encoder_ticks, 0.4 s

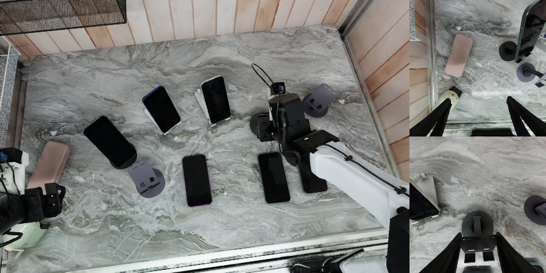R joints 16 99 56 -9 12 12, 419 -218 74, 62 -2 -78, -2 -100 1, 57. L joints 17 69 59 -56 7 15, 271 363 173, 41 0 -91, 0 -100 0, 93. Camera 151 2 771, 33 -4 -94, -13 -99 -1
2235,3179,2686,1947,2180,2188,57,2238,2833,2724,1407,2126,2218,93

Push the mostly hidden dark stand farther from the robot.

2195,3396,3019,1864,2153,2158,33,2238,2833,2724,1407,2126,2218,93
